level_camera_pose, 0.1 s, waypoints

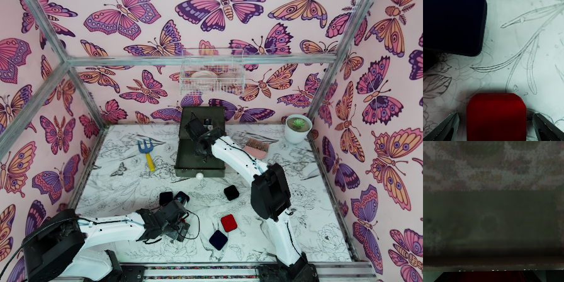R -21 741 564, 3 84 55, 100 -1 -3, 55. L -152 892 298, 18 92 35, 89 0 -46, 83. Camera 907, -1 77 64, 100 1 0
R495685391503584555600499497055 L462723324518592535589500454083

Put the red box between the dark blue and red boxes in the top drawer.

R494687392501583556600500498066 L461726324518592534589499454079
